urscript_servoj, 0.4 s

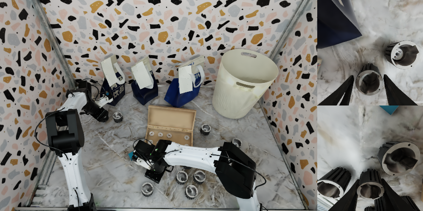R joints 63 117 84 -52 0 0, 179 52 29, 4 8 -100, 90 -44 0, 50. L joints 10 130 104 -50 15 48, 492 345 35, 27 -23 -94, -64 -76 0, 64. Camera -109 53 868, 63 -1 -78, 0 -100 2
servoj([1.1058, 2.0414, 1.4651, -0.9059, -0.0003, -0.0053]) # right
rq_move(118) # right
servoj([0.1742, 2.2756, 1.8095, -0.8721, 0.2632, 0.8429]) # left
rq_move(77) # left

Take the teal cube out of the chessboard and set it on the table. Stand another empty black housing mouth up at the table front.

servoj([1.1055, 2.0451, 1.4585, -0.8996, 0.0036, -0.0061]) # right
rq_move(150) # right
servoj([0.1736, 2.2883, 1.8011, -0.8592, 0.2743, 0.8391]) # left
rq_move(76) # left
